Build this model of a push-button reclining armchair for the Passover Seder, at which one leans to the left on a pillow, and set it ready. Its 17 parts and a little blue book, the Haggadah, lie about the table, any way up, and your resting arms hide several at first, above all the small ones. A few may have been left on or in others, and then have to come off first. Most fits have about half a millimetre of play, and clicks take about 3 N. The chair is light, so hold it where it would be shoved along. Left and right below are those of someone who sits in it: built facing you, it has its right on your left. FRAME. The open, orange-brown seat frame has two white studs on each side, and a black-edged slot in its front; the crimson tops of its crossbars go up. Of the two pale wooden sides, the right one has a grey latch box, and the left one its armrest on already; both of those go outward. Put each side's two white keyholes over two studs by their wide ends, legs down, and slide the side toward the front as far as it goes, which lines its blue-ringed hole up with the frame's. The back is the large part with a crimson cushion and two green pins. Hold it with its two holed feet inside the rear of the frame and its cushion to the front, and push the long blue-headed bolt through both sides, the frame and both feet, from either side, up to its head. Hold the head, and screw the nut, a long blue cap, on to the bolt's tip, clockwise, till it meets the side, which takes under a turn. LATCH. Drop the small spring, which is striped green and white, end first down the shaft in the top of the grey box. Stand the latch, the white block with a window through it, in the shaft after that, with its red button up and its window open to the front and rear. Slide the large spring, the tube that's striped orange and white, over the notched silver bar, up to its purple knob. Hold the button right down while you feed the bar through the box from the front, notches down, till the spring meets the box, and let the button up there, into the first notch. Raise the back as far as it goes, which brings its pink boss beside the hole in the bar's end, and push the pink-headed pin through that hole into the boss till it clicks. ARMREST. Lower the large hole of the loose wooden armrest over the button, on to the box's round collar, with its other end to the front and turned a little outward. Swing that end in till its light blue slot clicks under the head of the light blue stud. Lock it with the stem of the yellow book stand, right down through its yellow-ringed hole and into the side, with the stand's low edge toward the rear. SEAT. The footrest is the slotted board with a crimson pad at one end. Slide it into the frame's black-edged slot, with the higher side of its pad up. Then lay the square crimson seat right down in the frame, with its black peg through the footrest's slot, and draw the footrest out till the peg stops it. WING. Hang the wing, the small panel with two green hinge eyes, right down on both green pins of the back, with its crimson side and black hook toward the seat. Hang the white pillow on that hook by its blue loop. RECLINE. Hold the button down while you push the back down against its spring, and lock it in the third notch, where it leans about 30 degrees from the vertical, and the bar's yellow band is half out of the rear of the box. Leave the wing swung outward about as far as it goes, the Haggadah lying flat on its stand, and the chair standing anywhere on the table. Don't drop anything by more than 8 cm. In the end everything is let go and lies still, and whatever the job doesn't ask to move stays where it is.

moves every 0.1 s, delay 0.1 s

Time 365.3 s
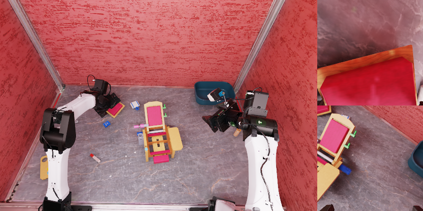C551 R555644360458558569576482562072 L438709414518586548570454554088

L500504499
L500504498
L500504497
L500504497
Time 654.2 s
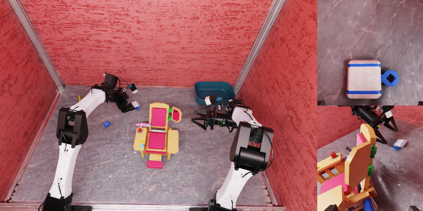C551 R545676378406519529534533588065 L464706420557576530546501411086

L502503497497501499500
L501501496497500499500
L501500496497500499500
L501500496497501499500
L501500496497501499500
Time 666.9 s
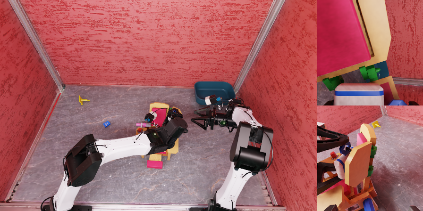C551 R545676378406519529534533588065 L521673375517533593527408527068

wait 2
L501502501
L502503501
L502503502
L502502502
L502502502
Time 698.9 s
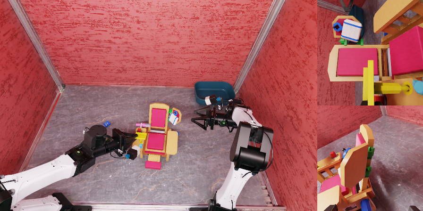C551 R545676378406519529534533588065 L480674347577538551492585448004

hold
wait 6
L500500501
L500501501
L501502501
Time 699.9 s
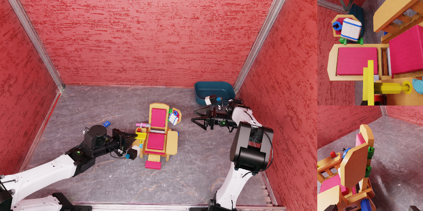C551 R545676378406519529534533588065 L480674348577538552492585448004

L501503500
L501504500
L502505500
L502504500
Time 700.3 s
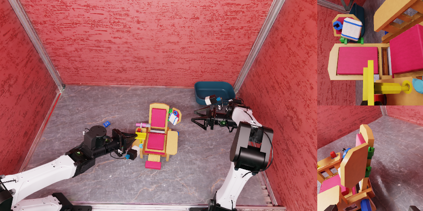C551 R545676378406519529534533588065 L480674348577537552493586449004

L502504500
L502504500
L502504500
L502504500
L501504500
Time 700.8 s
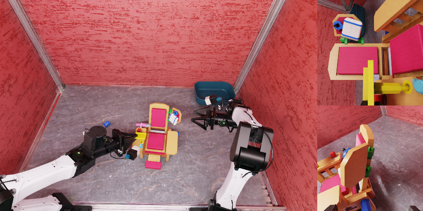C551 R545676378406519529534533588065 L480674348577537552493586449004

L501503499
L501503499
L501503499
L500503499
L500502499
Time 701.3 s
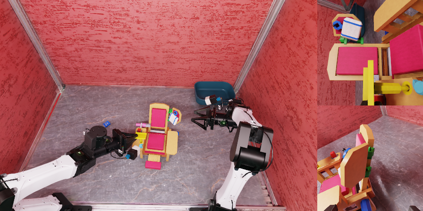C551 R545676378406519529534533588065 L480674348577537552493586449004

L499502499
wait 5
L500503499
L500505499
L500506499499500501497
L500506499
L500507499498500502497
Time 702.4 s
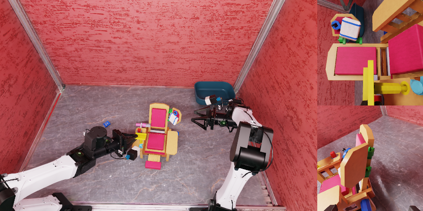C551 R545676378406519529534533588065 L480675348577537552493586449004

L500508498
L500508498
L500507498
L500507498
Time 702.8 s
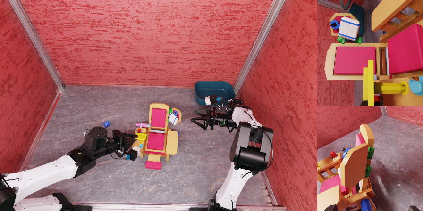C551 R545676378406519529534533588065 L480676348577537552493586449004

L500507499
L500506498
L500506498
L500505498
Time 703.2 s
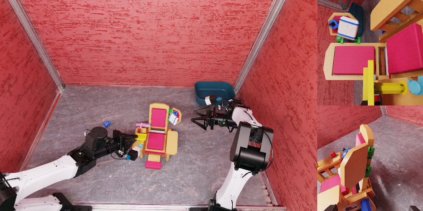C551 R545676378406519529534533588065 L480676348576538552493585449004

L499504499
L499504499
L499504499
L499504499
L499504499
L499504499
L499504499
L500504499
L500504499
L500506499
L499508499
L499510499
L498511498498500502497
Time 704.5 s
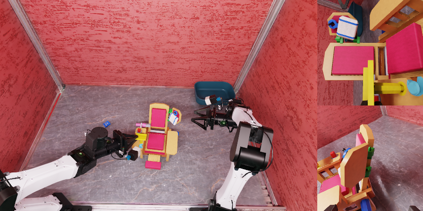C551 R545676378406519529534533588065 L480677348576538552493585449004

L498511498497500502497
L498510499
L498513498497500502497
L497517497496500503497
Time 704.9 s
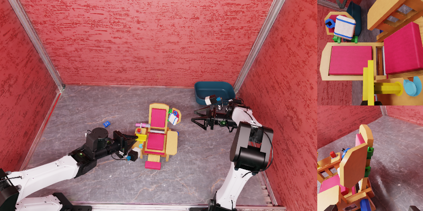C551 R545676378406519529534533588065 L480678348576538552492585448004

L496521496494500504497
L496524496493500505497
L495527495492500506497
L495530494491500507497
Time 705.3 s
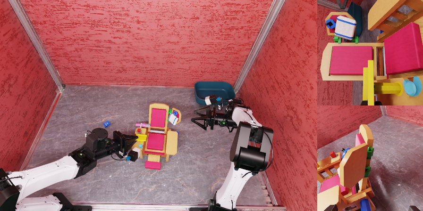C551 R545676378406519529534533588065 L480678348577538552493586449004

L496522496493500505497
L498514497496500503497
L499506499498501501497
L501498500500501499497
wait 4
L501500500500501500518
L501500500500501500518
L501499500500500500514
L501493502
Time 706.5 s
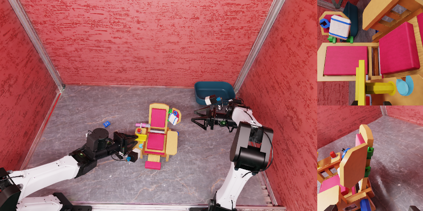C551 R545676378406519529534533588065 L480680347576540551491584447021

L501492502503500498500
L501492502503500498500
L501492502503500498500
L501493502
L501493502
L501493502
L501493502
L501493502
L501493502
L501494502
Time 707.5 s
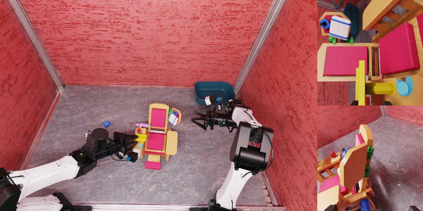C551 R545676378406519529534533588065 L480679347577539551492584447021

L500495502
L500496501
L500498501
hold
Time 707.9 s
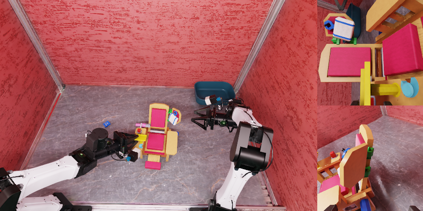C551 R545676378406519529534533588065 L481678347577538551492585448021

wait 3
L494496496
L488493492
L479492486499499500500
L473494482496499501500
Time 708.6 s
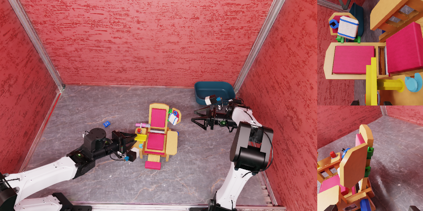C551 R545676378406519529534533588065 L478676347577535553494587450021

L469509492489497500500
L467522504483494499500
L468535512478492497500
L470538513475492495500
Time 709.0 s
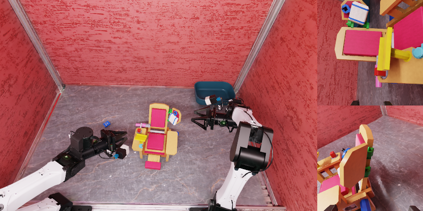C551 R545676378406519529534533588065 L469672348575535556499586449021

L480530507479495495500
L481525509480495493500
L480522511480494491500
L483518510483494492500
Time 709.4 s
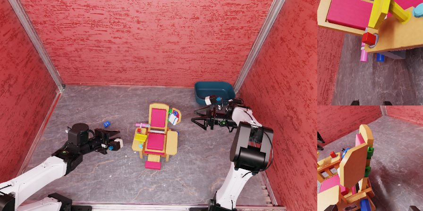C551 R545676378406519529534533588065 L458683354570544556509573432021

L482514512484493491528
L481511515484492489528
L484509514487493491515
L482511515486493489500
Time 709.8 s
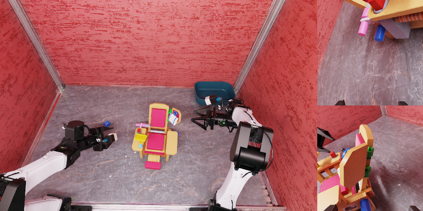C551 R545676378406519529534533588065 L450689359567549556521560423049

L481511516485492488500
L484507515488493489500
L483508515488493488500
L481510516487492487500
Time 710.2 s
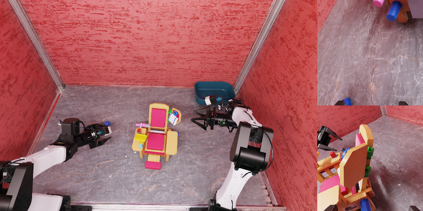C551 R545676378406519529534533588065 L443694364565551556534547418049

L484508514489493489500
L482509516488492488500
L480510516488492486500
L483508515490493488500
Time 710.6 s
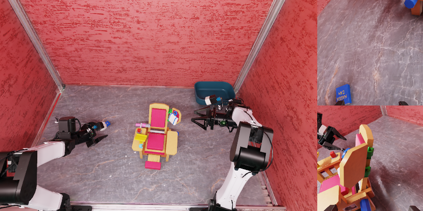C551 R545676378406519529534533588065 L436698369564552557546533418049

L482510515489492487500
L484510515489492486500
L486508514491493488500
L485509513491493489500
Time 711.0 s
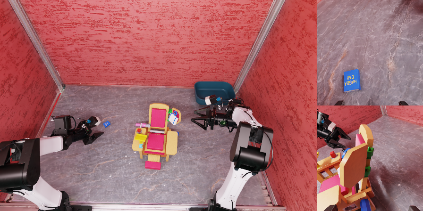C551 R545676378406519529534533588065 L428703374563552558557519420049

L489507511492494489500
L489506512492495490500
L493507512493496491500
L498507511494497492500
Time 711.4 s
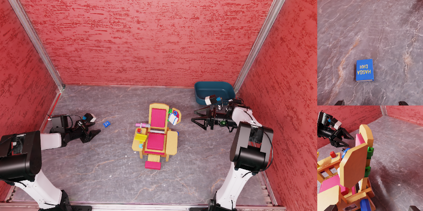C551 R545676378406519529534533588065 L424705377562551559564510424049

L500508510495497492500
L501506507496498494500
L503504507497499495500
L505502508498500497500
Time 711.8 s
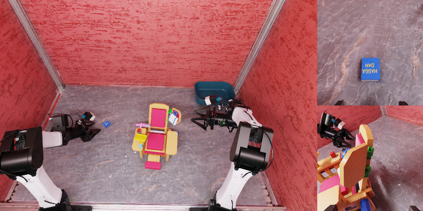C551 R545676378406519529534533588065 L423708380563551559567503426049

L507504508499501497500
L510505508498501498500
L509505506
L508503505
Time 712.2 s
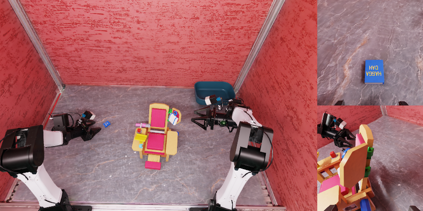C551 R545676378406519529534533588065 L423709382563550559568502427049

L505503504
L504504504
L503504502
L502502501
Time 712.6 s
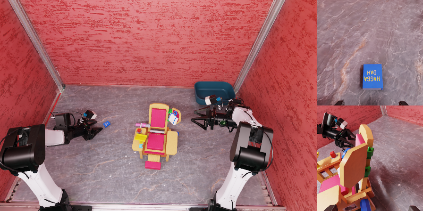C551 R545676378406519529534533588065 L424709382564550559568501426049

hold
hold
hold
L501502499
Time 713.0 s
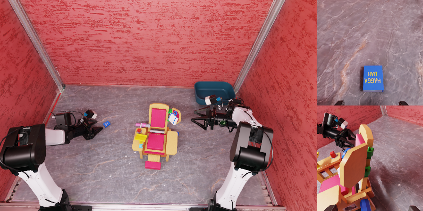C551 R545676378406519529534533588065 L425709383564550559568501426049

L500502499
L506506504
L510509509
L510507510
L508505511
L505501512503499500500
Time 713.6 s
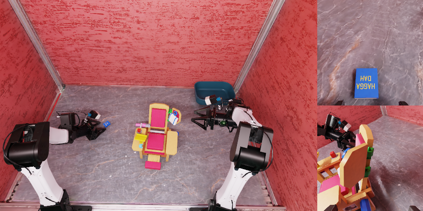C551 R545676378406519529534533588065 L428713384564552556567498426049

L505501513504499500500
L505501512503499500500
L503500510503499500500
L503499510503499500500
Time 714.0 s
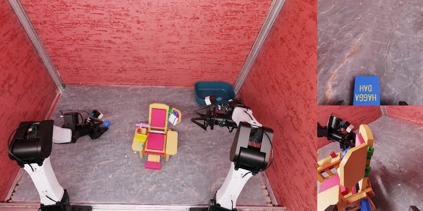C551 R545676378406519529534533588065 L430715386564552556567498426049

L503499509503499500500
L504500509503500500500
L503499508503500501500
L501499506
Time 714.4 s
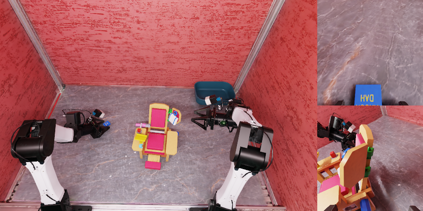C551 R545676378406519529534533588065 L432715388564551557567498426049

L499499503
L499499502
L499499502
L499499502
L499499502
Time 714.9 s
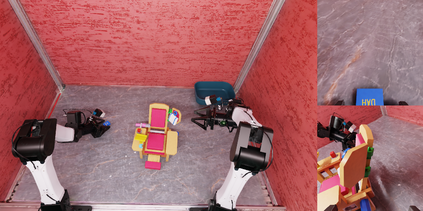C551 R545676378406519529534533588065 L432715389564551557567499426049

hold
L500499500501500500466
L500500500501500500466
L500500499500500500482
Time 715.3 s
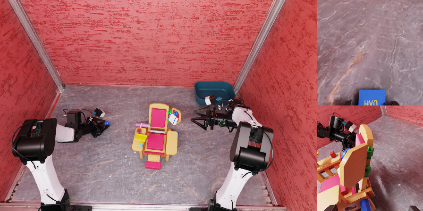C551 R545676378406519529534533588065 L432715390564550558567500426029

L500501499500500499491
L500501498499500499491
L500501498499500499491
L500501498
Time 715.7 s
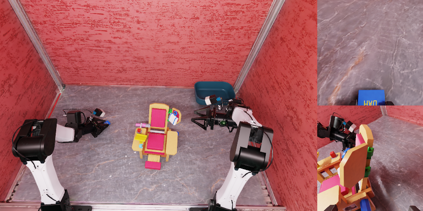C551 R545676378406519529534533588065 L432715390564550559567500426025

L500501498
L500501498
L501501498
L501501498
L501501498
L501501498
L501501498
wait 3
L501493499
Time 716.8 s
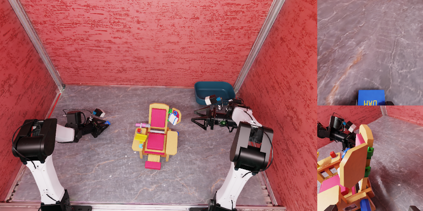C551 R545676378406519529534533588065 L432715390564550558567500426025

L501486499
L504475497499498501490
L507463495498496502490
L513450493497493503490
L518446490495490504490
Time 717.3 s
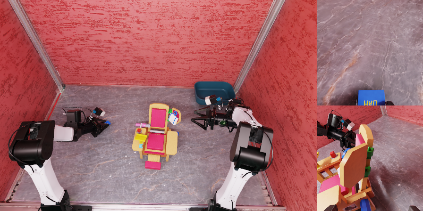C551 R545676378406519529534533588065 L434710388564551557568497426025

L523448483491485505490
L526451479487481506490
L528455476485477507490
L526455477484474508490
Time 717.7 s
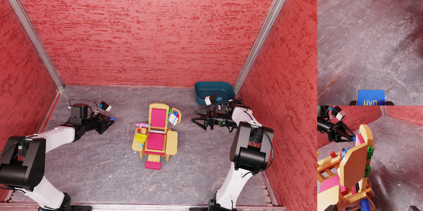C551 R545676378406519529534533588065 L444695382559556558572496430025

L524459476484472509490
L522462474484470509490
L517469474485471509490
L512473475487473509490
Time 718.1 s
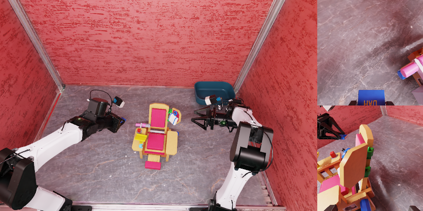C551 R545676378406519529534533588065 L462680372544570556583491445025

L507476478489474509490
L509481479490476509490
L512486479490478509490
L512488479492480508490
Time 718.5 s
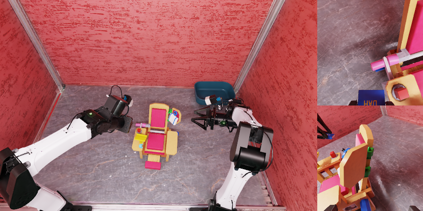C551 R545676378406519529534533588065 L470673365532578554591491459025

L511489480494482507490
L508489482496484507490
L506490485497486506490
L499491492499488506490
